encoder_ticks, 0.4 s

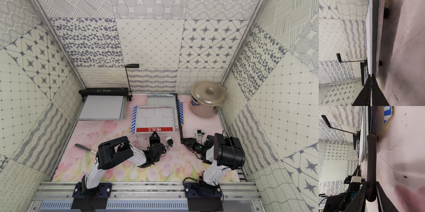R joints -16 99 11 48 -66 44, 275 -221 44, 55 79 -27, -1 -31 -95, 22. L joints -66 125 53 51 -65 72, 320 -34 62, 98 1 -18, -18 -1 -98, 3. Camera -121 -52 888, 64 -1 -77, 0 -100 1
1869,3169,2179,2599,1299,2544,22,1299,3469,2656,2628,1312,2862,3

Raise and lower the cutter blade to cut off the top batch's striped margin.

1869,3169,2177,2604,1302,2550,18,1302,3430,2647,2742,1303,2985,0
